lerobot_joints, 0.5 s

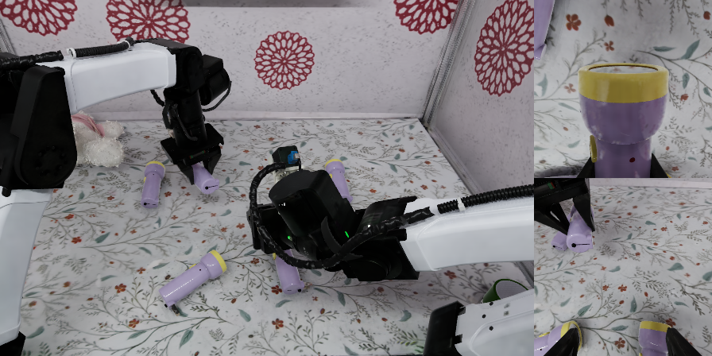R joints 60 65 28 1 30 29, 232 -71 138, 80 36 -49, 34 -93 -13, 64. L joints -33 127 115 -75 1 -63, 374 64 107, 6 -6 -100, 50 -86 8, 36. Camera -190 -38 574, 76 -5 -65, -5 -100 1
{"right_j1.pos": 59.6, "right_j2.pos": 65.2, "right_j3.pos": 28.4, "right_j4.pos": 1.1, "right_j5.pos": 29.9, "right_j6.pos": 28.8, "right_grip.pos": 68, "left_j1.pos": -32.5, "left_j2.pos": 127.1, "left_j3.pos": 115.2, "left_j4.pos": -74.6, "left_j5.pos": 1.5, "left_j6.pos": -63.1, "left_grip.pos": 39}

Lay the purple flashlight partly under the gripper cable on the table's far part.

{"right_j1.pos": 43.5, "right_j2.pos": 76.6, "right_j3.pos": 48.3, "right_j4.pos": -43.1, "right_j5.pos": 28.6, "right_j6.pos": 59.4, "right_grip.pos": 69, "left_j1.pos": -27.5, "left_j2.pos": 130.4, "left_j3.pos": 105.1, "left_j4.pos": -56.2, "left_j5.pos": -5.3, "left_j6.pos": -28.1, "left_grip.pos": 0}
